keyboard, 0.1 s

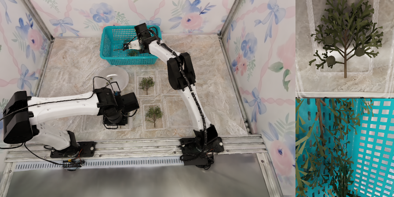R -30 770 783, -13 67 73, -12 -74 66, 18. L -134 747 270, -1 99 11, 100 1 2, 32. Camera 838, 0 89 46, 100 0 0

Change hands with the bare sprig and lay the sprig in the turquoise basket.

R> x18 L> x1
